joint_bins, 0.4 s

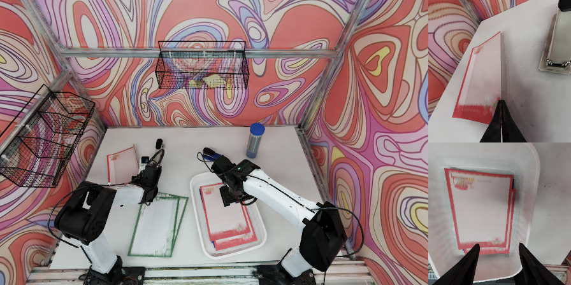R joints 41 91 75 -70 9 25, 243 -133 132, 18 -6 -98, 25 -96 11, 65. L joints -19 103 43 9 -44 -9, 391 295 35, 64 52 -56, 31 -85 -44, 1. Camera -99 -41 883, 64 -1 -77, -1 -100 0

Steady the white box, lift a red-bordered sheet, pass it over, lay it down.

127 135 124 138 130 130 185 128 127 128 127 128 127 43
